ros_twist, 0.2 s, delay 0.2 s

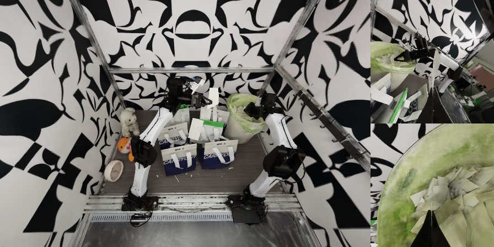R 489 -359 276, 73 12 -68, -33 -80 -49, 0. L 382 -76 444, -21 -98 0, -79 17 58, 0. Camera -118 61 893, 63 -2 -78, -1 -100 1

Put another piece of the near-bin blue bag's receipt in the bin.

right_twist: {linear: {x: 0.000, y: -0.002, z: 0.000}, angular: {x: 0.00, y: 0.00, z: 0.00}}
right_gripper: {position: 0.000}
left_twist: {linear: {x: 0.000, y: 0.000, z: 0.000}, angular: {x: 0.00, y: 0.00, z: 0.00}}
left_gripper: {position: 0.000}
